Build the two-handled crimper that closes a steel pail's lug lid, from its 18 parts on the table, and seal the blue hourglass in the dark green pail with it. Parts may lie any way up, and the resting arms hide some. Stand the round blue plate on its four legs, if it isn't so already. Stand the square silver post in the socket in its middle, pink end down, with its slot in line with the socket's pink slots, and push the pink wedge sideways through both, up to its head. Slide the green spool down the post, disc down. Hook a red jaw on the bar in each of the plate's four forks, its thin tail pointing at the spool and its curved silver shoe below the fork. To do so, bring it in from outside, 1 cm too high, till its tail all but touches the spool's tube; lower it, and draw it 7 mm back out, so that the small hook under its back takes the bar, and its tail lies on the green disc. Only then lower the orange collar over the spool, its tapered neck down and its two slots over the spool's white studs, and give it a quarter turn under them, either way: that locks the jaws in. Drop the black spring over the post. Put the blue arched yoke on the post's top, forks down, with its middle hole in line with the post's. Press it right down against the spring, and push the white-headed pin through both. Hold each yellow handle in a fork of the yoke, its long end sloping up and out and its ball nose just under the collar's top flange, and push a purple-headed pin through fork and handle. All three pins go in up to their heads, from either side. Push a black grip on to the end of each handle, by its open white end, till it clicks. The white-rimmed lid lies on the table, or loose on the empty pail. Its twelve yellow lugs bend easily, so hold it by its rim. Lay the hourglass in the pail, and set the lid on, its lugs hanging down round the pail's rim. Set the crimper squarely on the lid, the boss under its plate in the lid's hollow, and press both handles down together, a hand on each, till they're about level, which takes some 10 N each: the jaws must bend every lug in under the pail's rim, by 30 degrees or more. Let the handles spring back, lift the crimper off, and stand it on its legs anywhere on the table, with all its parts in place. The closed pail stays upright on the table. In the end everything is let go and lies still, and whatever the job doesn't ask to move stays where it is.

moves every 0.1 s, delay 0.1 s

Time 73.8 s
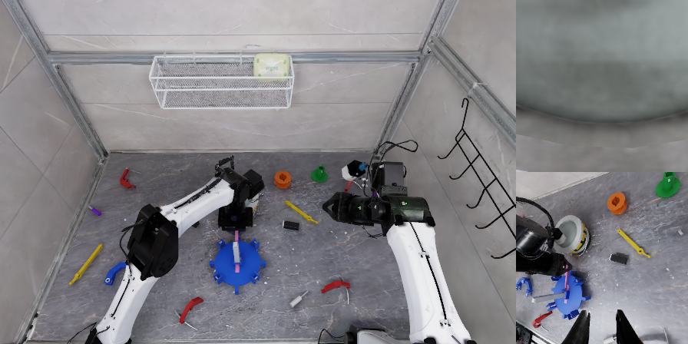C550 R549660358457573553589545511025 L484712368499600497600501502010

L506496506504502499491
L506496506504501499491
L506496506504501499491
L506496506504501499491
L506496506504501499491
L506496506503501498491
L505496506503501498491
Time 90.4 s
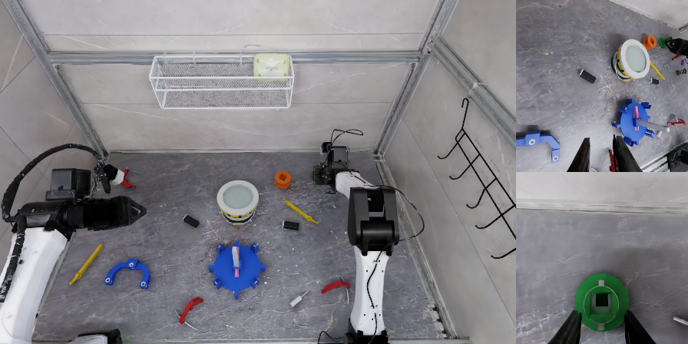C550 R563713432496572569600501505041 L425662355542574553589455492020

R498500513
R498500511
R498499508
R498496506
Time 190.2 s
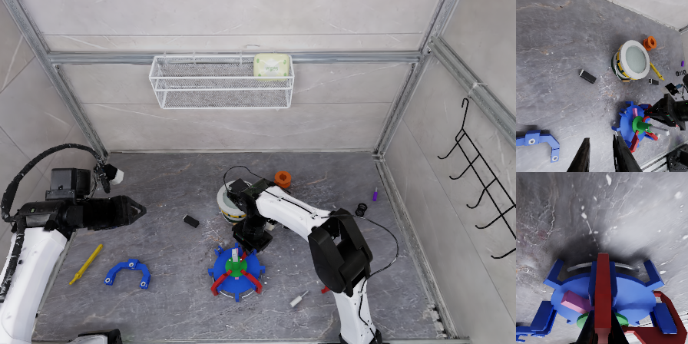C550 R494704346482597482574501433010 L425662355541574553589455493020

R500505500
R501505500
R501505500
R501504500
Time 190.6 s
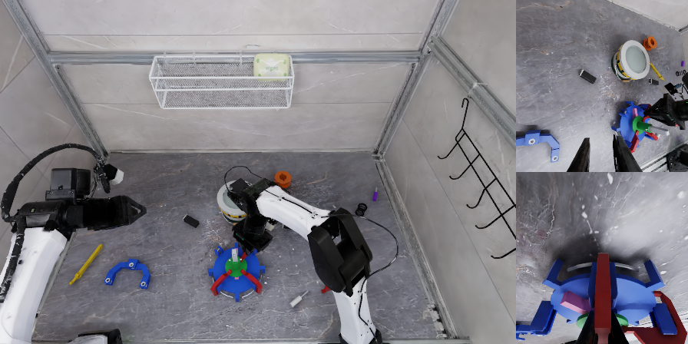C550 R494705346482596481575501434010 L425662355541574553589455493020

hold
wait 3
R503500502
R504500504
R506500506
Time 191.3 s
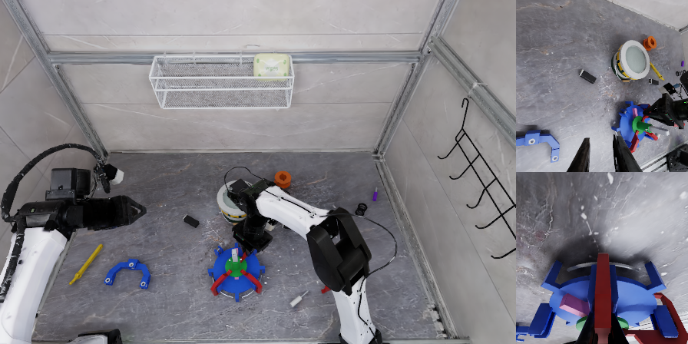C550 R494706346482596480575501434010 L425662355541574553589455493020

R508501507
R507501506
R505500504
R503500502
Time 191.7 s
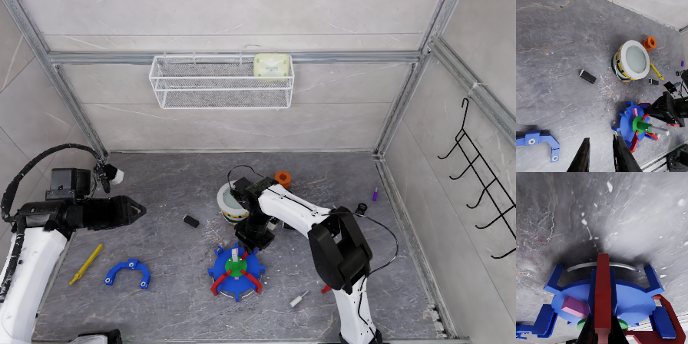C550 R495705347480596480574501433010 L425662355541574553589455493020

R503500502
R503501502
R503500502
R502500502
R502500502
R502500502
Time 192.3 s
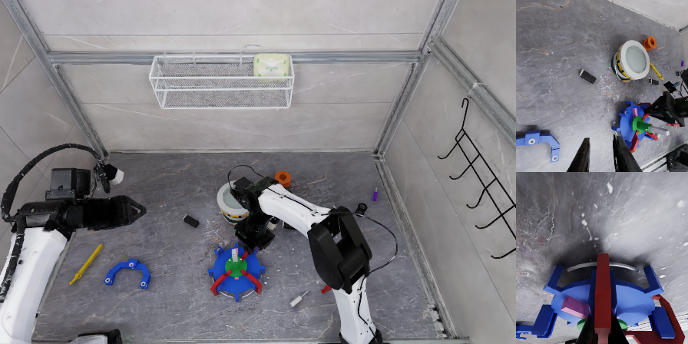C550 R495705347481596479575501434010 L425662355541574553589455493020

R502500501
R502500501
hold
hold
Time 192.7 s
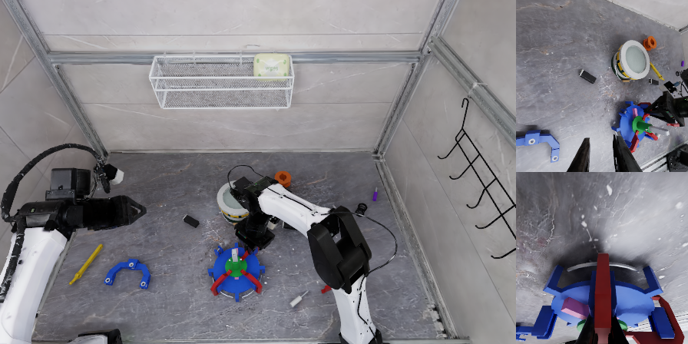C550 R496706348481596479575500434010 L425662355541574553589455493020

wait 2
R501500501501501499514 L495489490500501501500
R501500501501501499508 L491479480501503501500
R501500501501501499506 L489470474501504501500
R501490501 L507480472503509502500
R502480502 L527496470504514502500
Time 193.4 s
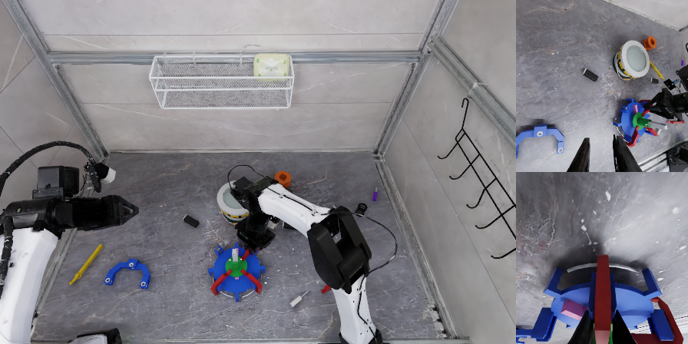C550 R496706348483597480575500434018 L421657352540574554590457492020

R503473503 L537510472503517502500
R503468504 L538518477503517503500
R503466501499499503500 L535517485505515504500
R503466499498498503500 L534517489507514505500
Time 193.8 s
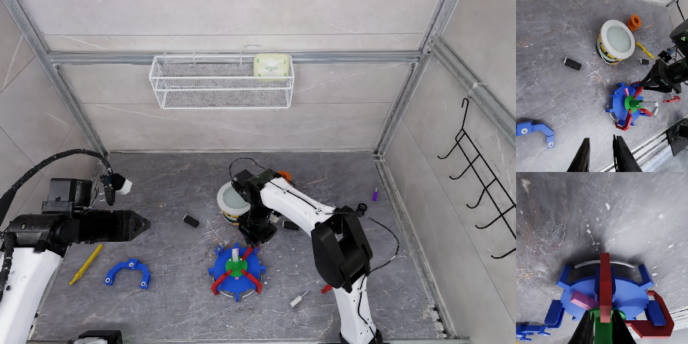C550 R498700351484597482574500432018 L433659343548574547588459475020

R509468501501496506500 L533515491508513504500
R514469503504494509500 L533514492508512504500
R517470504506492511500 L533513494508511504500
R518467505510491513500 L534514494508511503500
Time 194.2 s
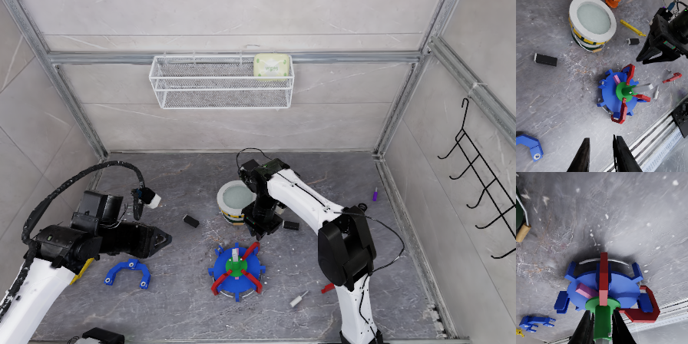C550 R502693354482597484575502433018 L446666338553574540582464456020

R517467504512489514500 L533514494509510503500
R515469504513489515500 L533513494509510502500
R514471506514488515500 L534512495509511502500
R513472506515487515500 L535512496509511502500
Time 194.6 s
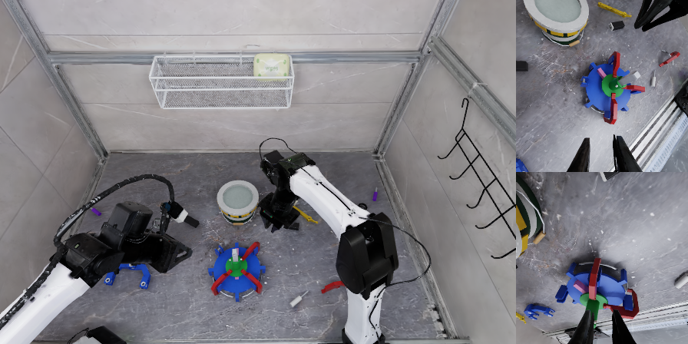C550 R512686357477597491578513439018 L458672333557575534575470441020

R512472506516487514500 L535514496508511502500
R511472505517487513500 L536517495507511503500
R511471505518487513500 L536517495507511503500
R511472504519487512500 L537516495508511502500
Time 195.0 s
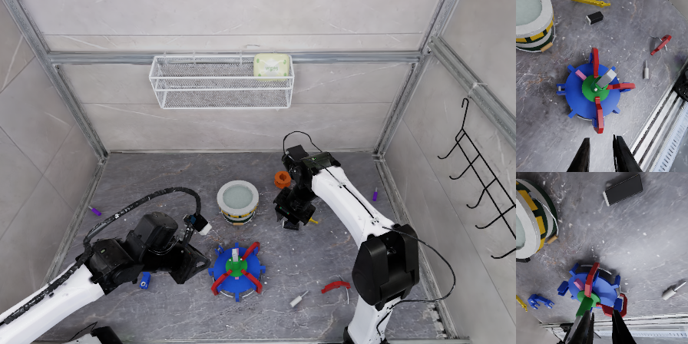C550 R521681359470595501581526447018 L470678329559575529565476428020

R511472504520487511500 L537516495508512502500
R511473503520487510500 L538516494509513502500
R510473504520487510500 L538515494509513502500
R510474503521487509500 L539516494509514502505
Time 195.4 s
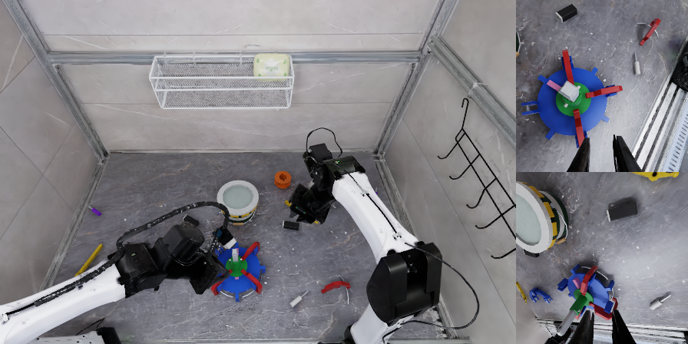C550 R529676360465593512583537458018 L482684324560577522554482418020

R509474502522487508500 L539515494509514502505
R509474501522487507500 L540514494509514501500
R508473502523487506500 L542510494509515500500
R508474502523487505500 L545506494509515499500
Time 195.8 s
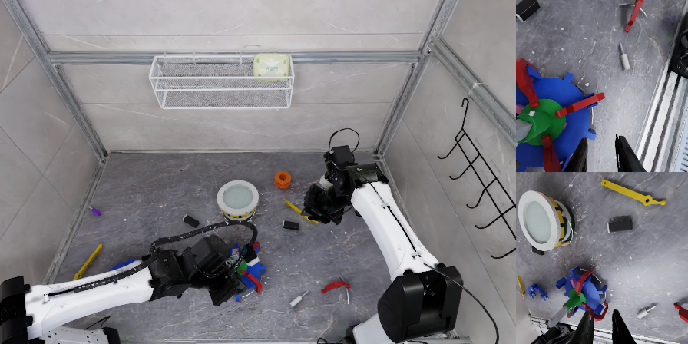C550 R537672359462590523585544470018 L493693319558580515540488409024

R508476501523487504500 L545504495509515499500
R507476501523487503500 L546506494509515499500
R507476501523487502500 L545508495509515499500
R506475501524487501500 L545509495508514499500
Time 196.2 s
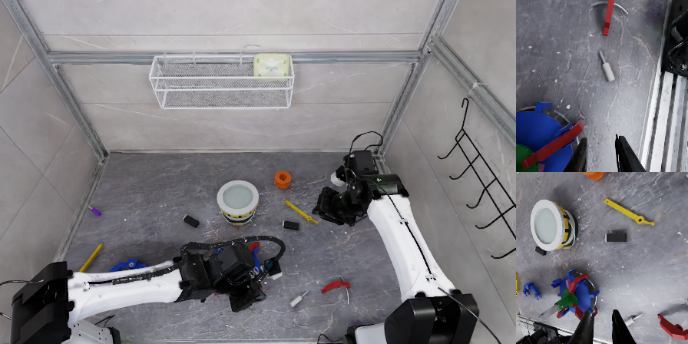C550 R544669358461586534587546483018 L506697316558581510525494403024

R506476500524487500500 L546508501507511499500
R506476499524487500500 L548506507506507498500
R506476500524487499500 L548505511505505498500
R500479502519489501500 L547505513504503498500
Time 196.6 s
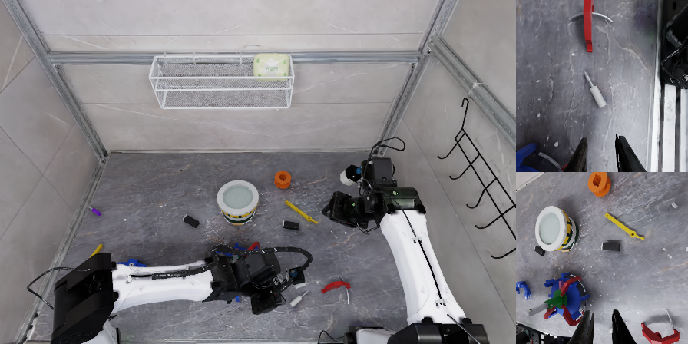C550 R550666357462581544590544495018 L520702316558581507514498401024

R493482504515490502500 L546506514503502498500
R489484505511492503500 L543506514
R488486505510493504500 L531505510
R489486504509494504500 L525505508
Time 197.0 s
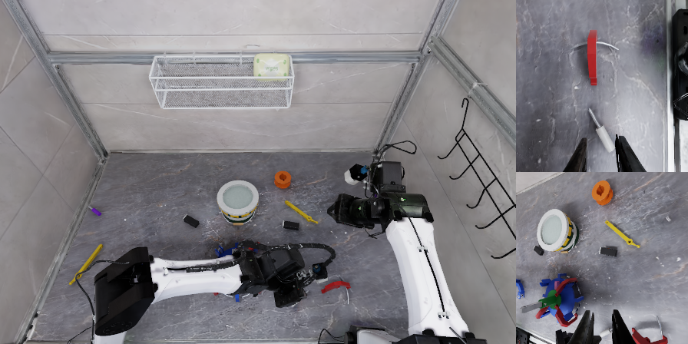C550 R552664357463579548591542502018 L534704320560580507512500401024

R489486504509494505500 L520505506
R490487503508495504500 L520506506
R492491502505497503500 L517508504
R495495501503498502500 L513509503
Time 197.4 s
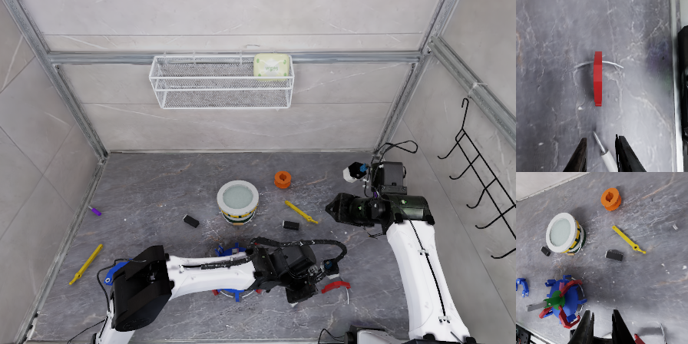C550 R550661357459575552590544508018 L541704323561579508512500401024

R498499501 L510508502
L509508502
L509507502
L509507502
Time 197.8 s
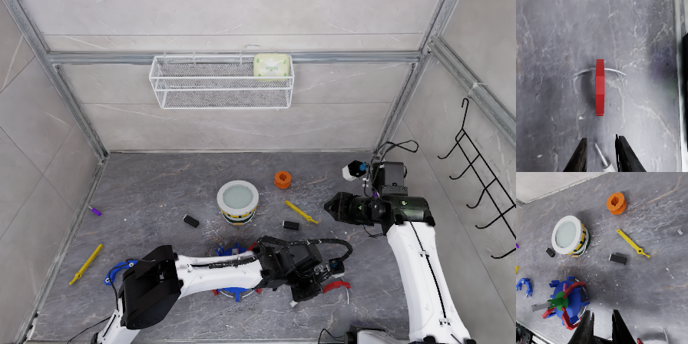C550 R549660358457573553589545510018 L545705324561579508512500401024

L509508502
L506507501
L503507500
L501506500
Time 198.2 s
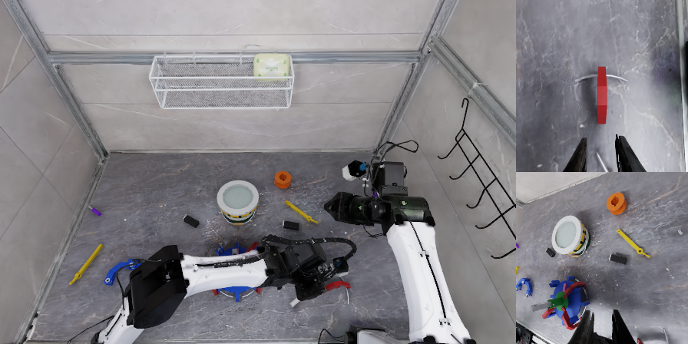C550 R549660358457573553589545510018 L547706325561579508512500401024

L501505500
L501505500
L501505500
L501505500
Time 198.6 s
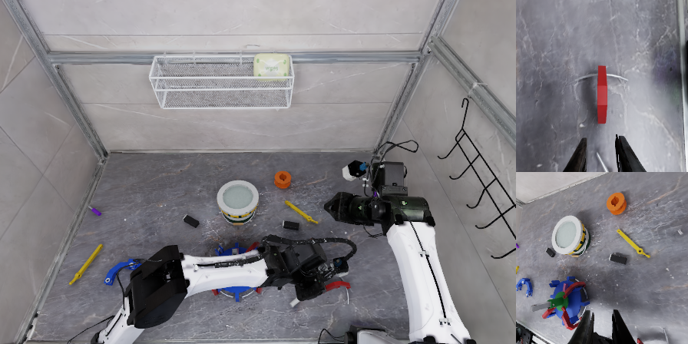C550 R549660358457573553589545510018 L547706325561579508512501401024

L501504499
L500502499
hold
hold
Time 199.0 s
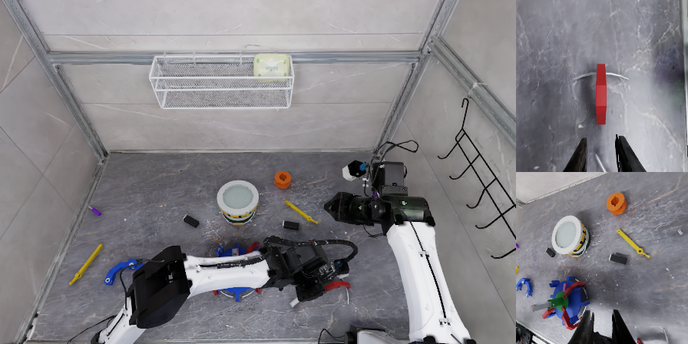C550 R549660358457573553589545510018 L547708324560580508512501401024

hold
L505505501
L509510502
L512513502
L511514501
L510510501
L510505502
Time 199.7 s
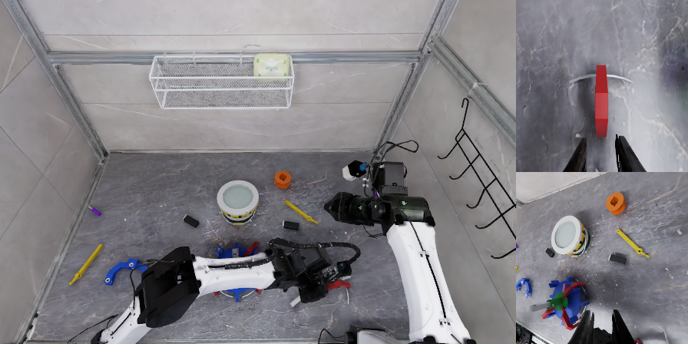C550 R549661358457573553589545510018 L549712325558581507511501401024

L510503502
L510503502
L510505502
L509504502
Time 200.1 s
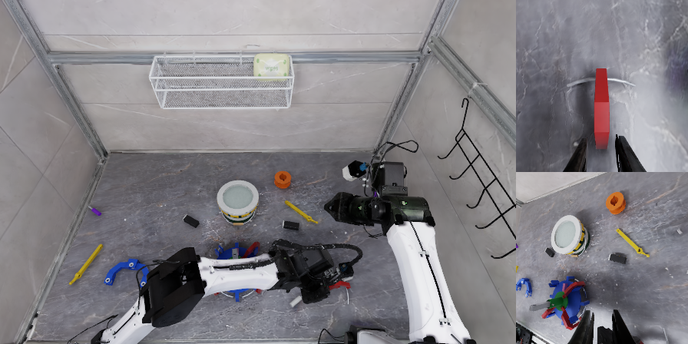C550 R549661358457573553589545510018 L551714325558581507511501401024

L507502501
L506499501
L506497501
L505497501
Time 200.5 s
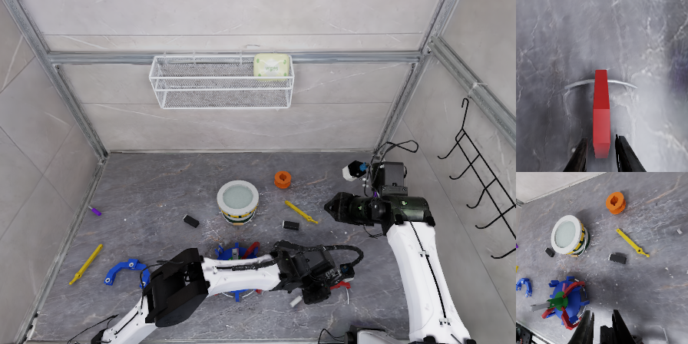C550 R549661358457573553589545510018 L552716325558581507511501401024

L505498501
L503499501
L502500501
hold
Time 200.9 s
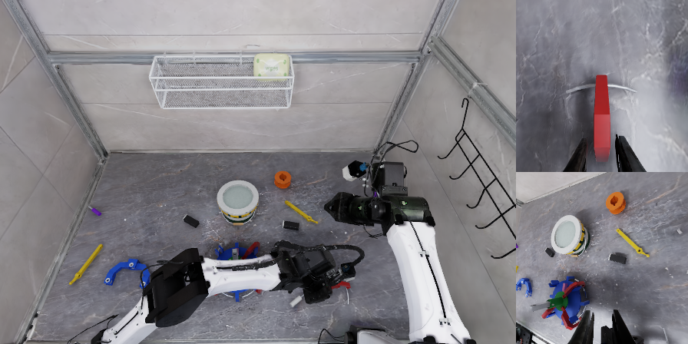C550 R549661358457573553589545510018 L553715325559580508511501401024

hold
hold
hold
L500501500500500501495
L500501500500500501495
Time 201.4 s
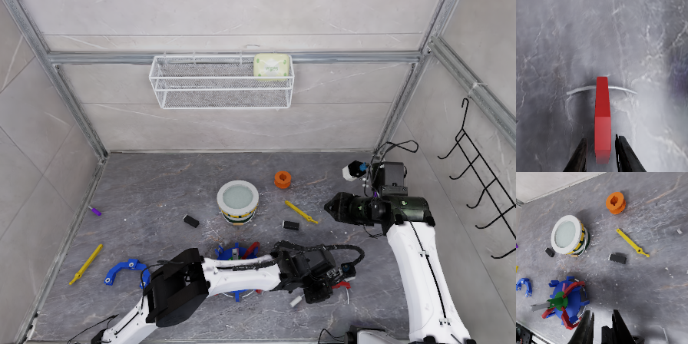C550 R549661358457573553589545510018 L553715325560580508511501401024

L499501500500500501495
L498501499500500501495
L498501499500500501495
L498501499500500501495
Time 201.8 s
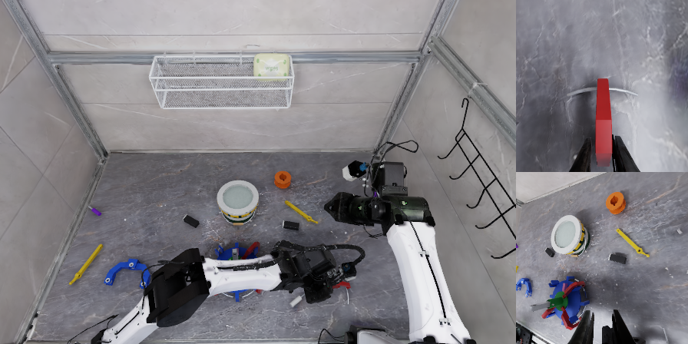C550 R549661358457573553589545510018 L554715326560580508511502401016

L498501499500500501495
L498501499500500501495
L498501499500500501495
L498500499500500501495
